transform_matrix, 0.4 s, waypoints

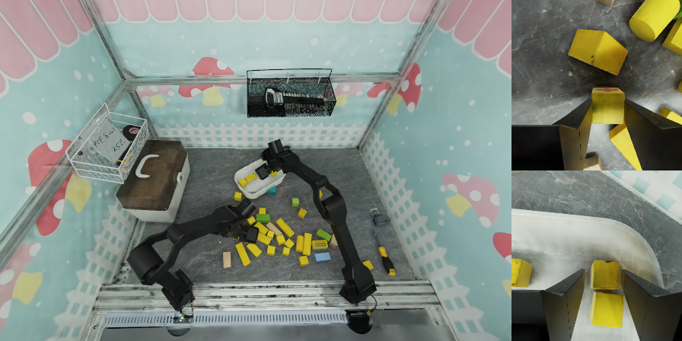R 571 -38 51, 57 24 -79, 55 -82 15, 36. L 218 119 32, 20 -5 -98, -26 -97 -1, 25. Camera -124 53 887, 62 -2 -78, -2 -100 1
right matrix: 0.610 0.553 0.568 0.571 0.518 -0.820 0.243 -0.038 0.600 0.145 -0.786 0.051; gripper: 0.036
left matrix: 0.946 -0.257 0.198 0.218 -0.253 -0.966 -0.046 0.119 0.203 -0.007 -0.979 0.032; gripper: 0.025

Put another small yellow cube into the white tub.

right matrix: 0.664 0.479 0.574 0.533 0.447 -0.870 0.208 -0.089 0.599 0.118 -0.792 0.098; gripper: 0.037
left matrix: 0.909 -0.368 0.196 0.262 -0.362 -0.930 -0.067 0.112 0.207 -0.010 -0.978 0.088; gripper: 0.015
